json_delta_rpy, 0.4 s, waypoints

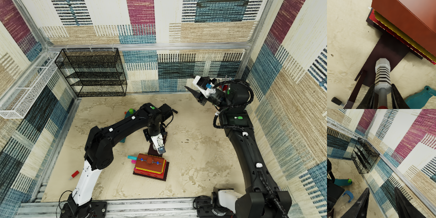R 363 -179 446, 67 74 4, 60 -57 56, 43. L 301 -22 105, 1 0 -100, -33 94 0, 26. Camera -122 -65 881, 63 0 -77, -3 -100 -2

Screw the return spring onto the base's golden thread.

{"right": {"position": {"x": 0.0, "y": 0.0, "z": 0.1}, "grip": 0.46}, "left": {"position": {"x": -0.1, "y": -1.6, "z": -4.3}, "rotation": {"roll": -0.3, "pitch": 0.3, "yaw": 0.5}, "grip": 0.42}}
